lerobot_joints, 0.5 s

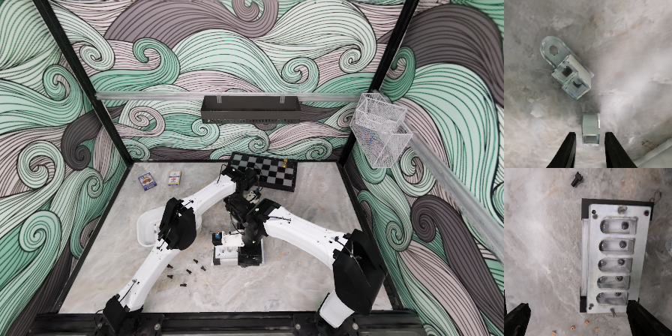R joints 48 92 71 -59 -10 -45, 194 -44 127, 0 25 -97, 100 6 1, 90. L joints -39 152 143 -83 0 15, 385 -10 32, -2 2 -100, -81 -59 0, 27. Camera -123 -65 854, 69 -1 -72, 0 -100 1
{"right_j1.pos": 47.9, "right_j2.pos": 92.0, "right_j3.pos": 71.0, "right_j4.pos": -58.7, "right_j5.pos": -9.9, "right_j6.pos": -44.5, "right_grip.pos": 99, "left_j1.pos": -38.6, "left_j2.pos": 152.1, "left_j3.pos": 142.9, "left_j4.pos": -82.5, "left_j5.pos": -0.4, "left_j6.pos": 14.8, "left_grip.pos": 30}

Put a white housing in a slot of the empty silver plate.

{"right_j1.pos": 47.9, "right_j2.pos": 92.0, "right_j3.pos": 71.0, "right_j4.pos": -58.7, "right_j5.pos": -9.9, "right_j6.pos": -44.5, "right_grip.pos": 100, "left_j1.pos": -38.7, "left_j2.pos": 151.3, "left_j3.pos": 141.2, "left_j4.pos": -80.6, "left_j5.pos": -0.4, "left_j6.pos": 14.6, "left_grip.pos": 29}
